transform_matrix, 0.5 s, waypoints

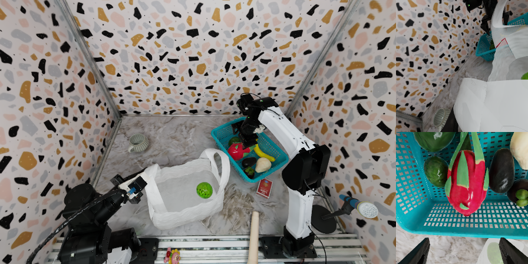R 409 -155 174, 11 10 -99, -92 -37 -14, 84. L 188 223 302, 82 -54 -17, -53 -62 -58, 7. Camera -54 60 794, 64 -2 -77, -1 -100 1
right matrix: 0.378 -0.919 0.113 0.409 -0.924 -0.369 0.096 -0.155 -0.047 -0.141 -0.989 0.174; gripper: 0.084
left matrix: -0.215 -0.528 0.822 0.188 -0.569 -0.616 -0.545 0.223 0.794 -0.584 -0.168 0.302; gripper: 0.007

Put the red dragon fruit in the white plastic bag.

right matrix: 0.345 -0.931 0.121 0.427 -0.938 -0.338 0.078 -0.163 -0.032 -0.141 -0.990 0.147; gripper: 0.085
left matrix: -0.215 -0.525 0.823 0.188 -0.572 -0.615 -0.542 0.222 0.791 -0.588 -0.168 0.302; gripper: 0.000
